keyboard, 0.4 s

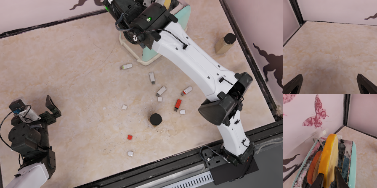R 58 488 397, 37 46 81, 86 15 -48, 18. L -379 667 112, -38 40 84, 91 0 41, 92. Camera 750, 1 97 22, 100 -1 0

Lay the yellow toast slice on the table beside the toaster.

R> d10 r22 s10 x4
